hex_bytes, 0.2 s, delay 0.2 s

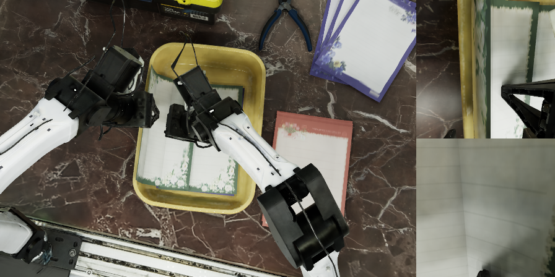R -70 1056 244, -46 88 8, 88 47 -9, 0. L -128 978 257, 36 92 12, 93 -35 -10, 45. Camera 1078, 0 98 21, 100 0 0

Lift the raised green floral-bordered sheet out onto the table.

7FE7F97FD800800800FFF7FA803803800800800777
